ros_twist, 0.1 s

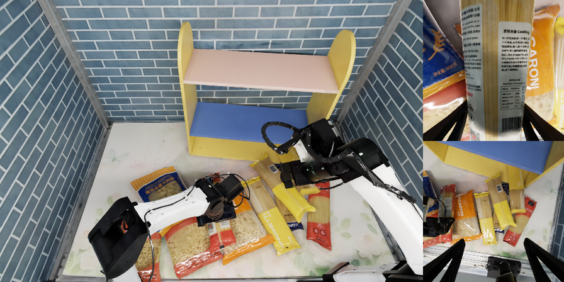R 259 -196 277, 41 7 -91, 18 -98 1, 92. L 228 41 66, 21 -9 -97, 17 -98 12, 79. Camera -114 59 882, 64 0 -77, -1 -100 -1

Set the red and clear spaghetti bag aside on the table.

right_twist: {linear: {x: 0.000, y: 0.000, z: 0.000}, angular: {x: 0.00, y: 0.00, z: 0.00}}
right_gripper: {position: 0.092}
left_twist: {linear: {x: 0.065, y: 0.177, z: 0.052}, angular: {x: 0.08, y: -0.05, z: -0.17}}
left_gripper: {position: 0.069}
